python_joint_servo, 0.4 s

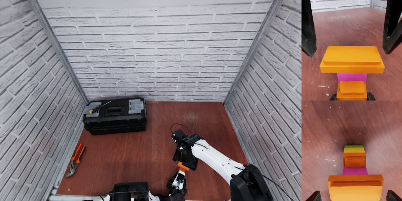R joints 32 91 66 -64 0 56, 235 -165 85, 0 -1 -100, -43 -90 1, 75. L joints -83 133 58 57 -57 -15, 197 -150 32, 89 -40 -20, -41 -91 -2, 30. Camera -53 -12 891, 69 4 -72, 3 -100 -3
right.servo_j([0.560, 1.594, 1.144, -1.118, 0.006, 0.984])
right.gripper.move(0.075)
left.servo_j([-1.450, 2.320, 1.013, 0.987, -0.995, -0.254])
left.gripper.move(0.030)

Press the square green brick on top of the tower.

right.servo_j([0.635, 1.682, 1.409, -1.310, -0.029, 0.985])
right.gripper.move(0.073)
left.gripper.move(0.000)
